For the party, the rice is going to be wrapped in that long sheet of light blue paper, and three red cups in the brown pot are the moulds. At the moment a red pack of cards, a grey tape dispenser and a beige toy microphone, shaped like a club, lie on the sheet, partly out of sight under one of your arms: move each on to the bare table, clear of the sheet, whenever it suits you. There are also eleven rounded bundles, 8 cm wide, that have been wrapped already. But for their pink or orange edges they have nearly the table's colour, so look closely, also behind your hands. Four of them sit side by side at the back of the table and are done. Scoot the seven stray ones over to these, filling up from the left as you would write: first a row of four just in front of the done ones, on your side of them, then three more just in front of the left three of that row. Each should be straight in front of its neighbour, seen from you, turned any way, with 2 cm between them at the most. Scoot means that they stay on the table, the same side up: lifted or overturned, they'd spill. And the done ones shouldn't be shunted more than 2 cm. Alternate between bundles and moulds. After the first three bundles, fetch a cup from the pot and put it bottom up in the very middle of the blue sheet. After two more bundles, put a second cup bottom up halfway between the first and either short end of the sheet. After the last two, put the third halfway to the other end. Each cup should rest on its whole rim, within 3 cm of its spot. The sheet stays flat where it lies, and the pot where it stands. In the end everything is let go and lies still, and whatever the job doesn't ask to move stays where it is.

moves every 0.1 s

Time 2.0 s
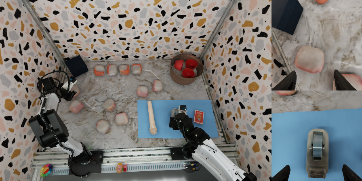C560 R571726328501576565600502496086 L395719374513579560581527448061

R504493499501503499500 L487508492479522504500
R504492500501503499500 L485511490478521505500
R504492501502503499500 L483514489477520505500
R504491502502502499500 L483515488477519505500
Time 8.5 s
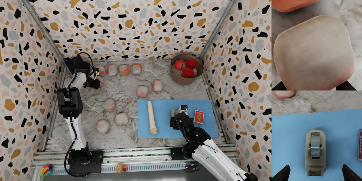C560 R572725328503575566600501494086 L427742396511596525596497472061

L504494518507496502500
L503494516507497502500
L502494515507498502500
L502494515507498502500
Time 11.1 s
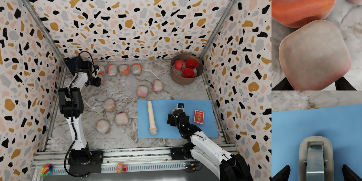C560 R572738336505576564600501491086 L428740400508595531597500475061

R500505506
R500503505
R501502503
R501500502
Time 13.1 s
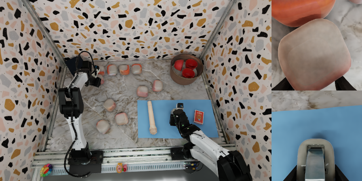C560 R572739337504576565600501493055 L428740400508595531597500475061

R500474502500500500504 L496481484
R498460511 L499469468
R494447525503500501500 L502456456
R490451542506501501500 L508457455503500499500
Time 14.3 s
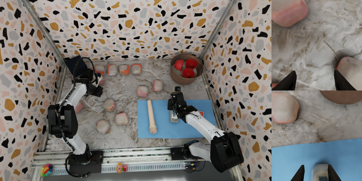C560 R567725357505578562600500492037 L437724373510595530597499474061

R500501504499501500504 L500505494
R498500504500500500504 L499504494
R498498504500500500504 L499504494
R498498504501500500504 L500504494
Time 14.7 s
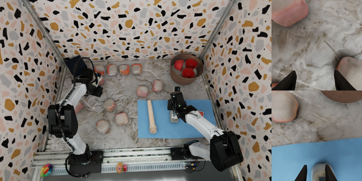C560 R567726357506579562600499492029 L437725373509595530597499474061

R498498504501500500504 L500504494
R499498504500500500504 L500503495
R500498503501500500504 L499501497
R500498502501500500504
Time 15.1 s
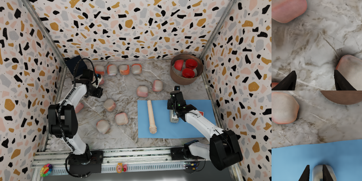C560 R566725358506578562600499492020 L437726371509595529597498474061

R500500500500500500504
R500500500500500500504
R500500500500500500504
R500500500500500500504
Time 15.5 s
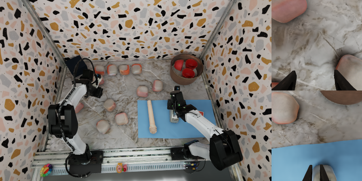C560 R566725358506578562600499492012 L437726371509595529597498474061

R500500500500500500504
R500500500500500500504
R500500500500500500504
R500500500500500500504
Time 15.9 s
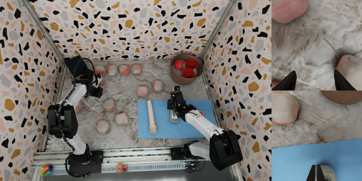C560 R566725358506578562600499492003 L437725371509595529597498474061

R500500500500500500504
R500500500500500500504
R500500500500500500504
hold
R501495490501500500540 L505498490
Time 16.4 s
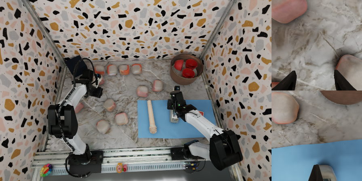C560 R566725358505578562600499492008 L437725371509595529597498474061

R501490481501500500540 L510496479501500500500
R503491468501500500540 L515494469502499500500
R505498458500499500540 L520491466504498500500
R508508453497500499538 L519490469504497500500
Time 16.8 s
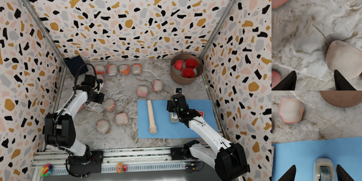C560 R566719351502575566600502495074 L442724359509595529596499473061

R509515456496501498519 L518495471504496500500
R508518460496501498500 L517499472504496500500
R509521464496502498500 L516504472503496500500
R509518473497503498500 L511503483503496499500
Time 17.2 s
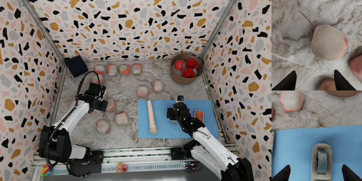C560 R567721341500575567600503497085 L448723347509595530596499473061

R508515480497503498500 L509503490503495499500
R507513485497503498500 L509504493503495499500
R507513486497502498500 L510505491503497500500
R507512487497502498500 L509504493503497500500
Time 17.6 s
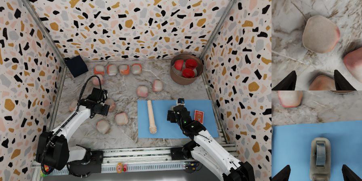C560 R568723338500575566600503496085 L451725341509595531597499474061

R506511488498502498500 L506503496503497500500
R506511489498502497500 L505503499503497499500
R506511489497502497500 L505503499503497499500
R506511490497502497500 L505502499503498500500
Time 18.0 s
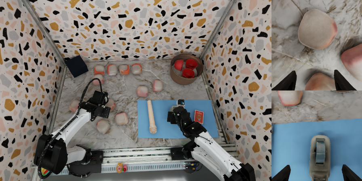C560 R568723336501575566600503496085 L453726339509594532597500476061

R506511490497502498500 L506502499503498500500
R506511490498502498500 L506502500502498500500
R506511491498502498500 L504502502
R506510492498502498500 L502501504
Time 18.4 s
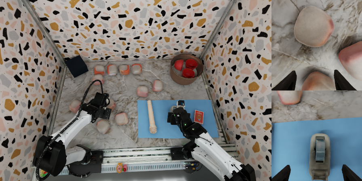C560 R568724335501575567600503496085 L454726337508594533597500476061

R506509494497502498500 L501501505
R506509494497501498500 L501501505
R506509494498501498500 L502501505
R505508495498501498500 L502501505
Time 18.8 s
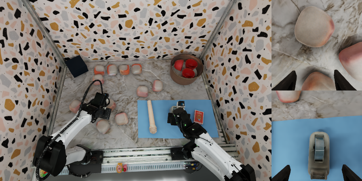C560 R568725334501575566600502496085 L454726337508594533597500477061

R503505496 L502501504
R502502499 L501501503
L501502501
L500502500
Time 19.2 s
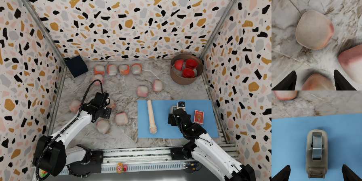C560 R569726334503576565600501495085 L454726338508593535597500477061

L500502500
L500502499
hold
hold
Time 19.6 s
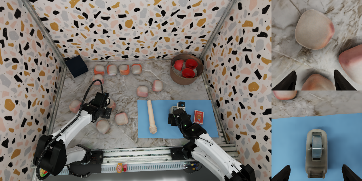C560 R569726334503576565600501495085 L454726338508594534597500477061

hold
R500507506
R501515511501501500500
R500520516501501501500
R499519519502501501500
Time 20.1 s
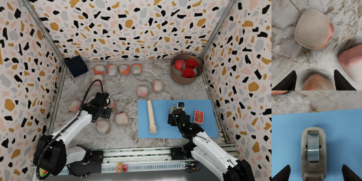C560 R571732335506578563600499491085 L454726338508594534597500477061

R495508519504499502500
R493503518506498503500
R493501517506497504500
R494504515504498503500
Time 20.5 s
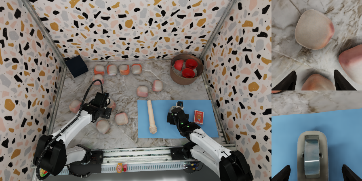C560 R571736338507577564599499490085 L454726338508594534597500477061

R494504512502497502500
R494503511503497502500
R495503510503497502500
R495504509502497502500
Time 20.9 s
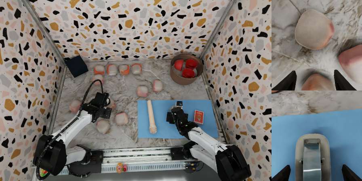C560 R571739340507576564599499490085 L454726338508594534597500477061

R495503509502497502500
R495502508502497502500
R495501507502497502500
R495500505501497502500
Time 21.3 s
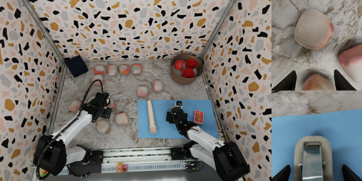C560 R571740341507576565600499490085 L454726338508594534597500477061

R495498504501497502500
R496498503501497502500
R496498503501497502500
R496498503
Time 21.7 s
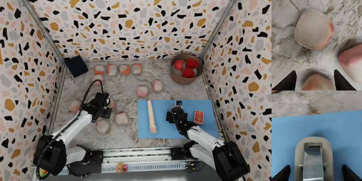C560 R571740342506576565600500491085 L454726338508594534597500477061

R496498503
R497499502
hold
hold
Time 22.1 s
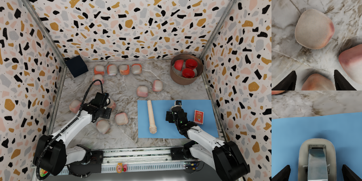C560 R570740342503575566600501493085 L454726338508594534597500477061

hold
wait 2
R501500500500501500492
R501500499499501499492
R501500499499501499484
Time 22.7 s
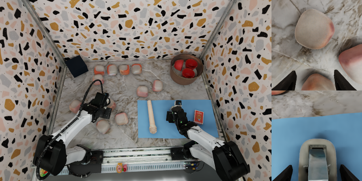C560 R569739342503575566600502493075 L454726338508594534597500477061

R501500500500501500484
R501500500499501499484
R501500500499501499484
R501500500500501499484
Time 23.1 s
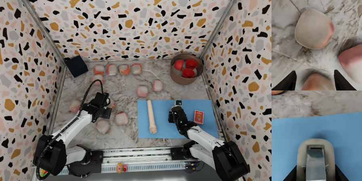C560 R570740342504575566600501493055 L454726338508594534597500477061

R499500500500500501484
R499500500500500501492
R499500500500500501492
R499487500500500500492
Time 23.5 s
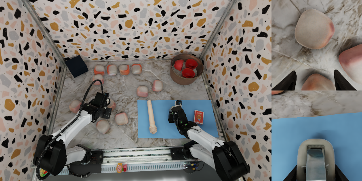C560 R570740342505575565600501493055 L454726338508594534597500477061

R499474501
R497461511
R493448527503500501490
R488451545506500502490
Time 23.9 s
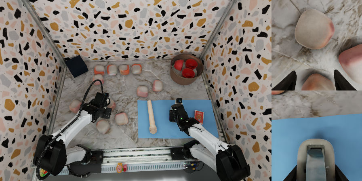C560 R570733343506580560600498492055 L454726338508594534597500477061

R487461553507500503490
R488474554507499502490
R490479542508498502490
R488474548511498502490
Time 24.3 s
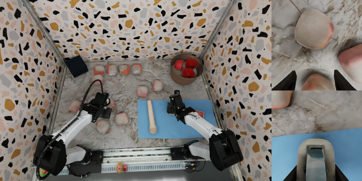C560 R567731352507583556600497491055 L454726338508594534597500477061

R485469556513498503490
R484467566513499503490
R486467558514499503490
R487468557514498503490
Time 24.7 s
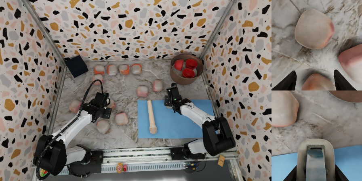C560 R564730365507583556600498491055 L454726338508594534597500477061

R487470557513498502490
R486471563512498502490
R488471554513499502490
R488470553513499502490
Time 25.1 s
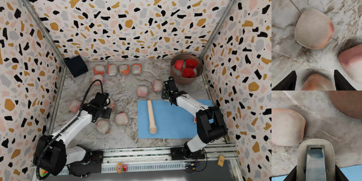C560 R560729377506582557600498492055 L454726338508594534597500477061

R489471554512499502490
R488472562511499502490
R490473553511499502490
R489473551511498502490
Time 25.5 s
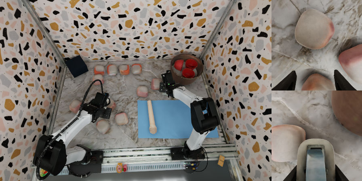C560 R557729389507582557600499491055 L454726338508594534597500477061

R488473552511498501490
R486473559511498501490
R488473552511498502490
R489472550511498502490
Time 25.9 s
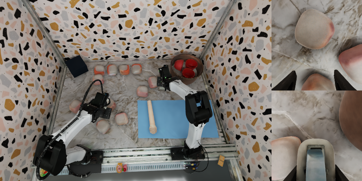C560 R554730401506581558600498491055 L454726338508594534597500477061

R489472551510498502490
R487472558510498502490
R488473550510498502490
R488475548510498502490
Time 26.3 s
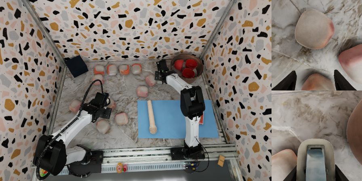C560 R551730413506581558600499491055 L454726338508594534597500477061

R489476548509498501490
R488477556509498501490
R490477547510498502490
R491481544509499502490
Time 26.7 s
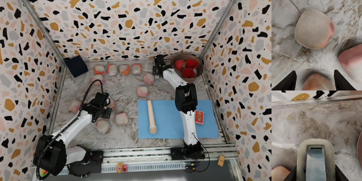C560 R547732426506581559600499491055 L454726338508594534597500477061

R491485542508499501490
R489487547509499501490
R492485535509499501490
R496488522507499501490
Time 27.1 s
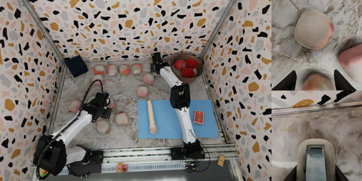C560 R545738435506581558600499491055 L454726338508594534597500477061

R497486515507498501490
R497483519510498502490
R496485520511499502490
R496488520511499502490
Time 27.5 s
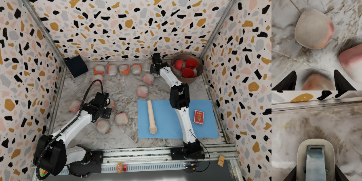C560 R545739435506582557600498491055 L454726338508594534597500477061

R496491520510499502490
R497493520510499502490
R497495519509499502490
R497498519509499502490
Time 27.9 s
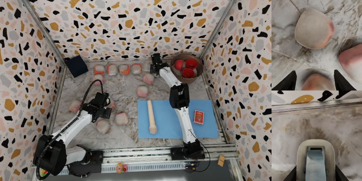C560 R545740435506581558600499491055 L454726338508594534597500477061

R497499519509499501490
R497498518509499501490
R497497517508499501490
R497497517508499501490
R497497517508499501490
R497497517508499501490
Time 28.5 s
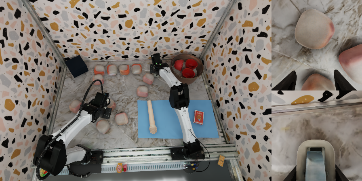C560 R544740436506581559600499491055 L454726338508594534597500477061

R497497517508499501490
R498497516508499501490
R498497514507499501490
R499497512506499501490
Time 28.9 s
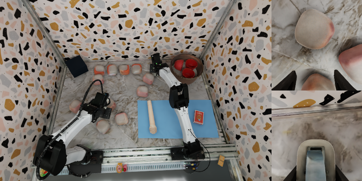C560 R544740438505579561600499492055 L454726338508594534597500477061

R499497510505500501490
R499497509505500501490
R500497508504500501490
R500497508504500501490
